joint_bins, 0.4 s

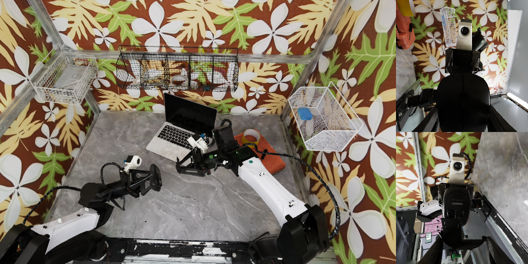R joints 27 82 68 -34 -66 38, 224 -13 277, -17 94 -31, 16 -28 -94, 52. L joints -20 64 9 76 51 -107, 196 89 258, 27 -94 22, -5 22 97, 56. Camera -88 -75 888, 61 1 -79, 3 -100 0

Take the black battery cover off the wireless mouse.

127 154 154 107 159 86 136 128 128 128 128 128 128 124
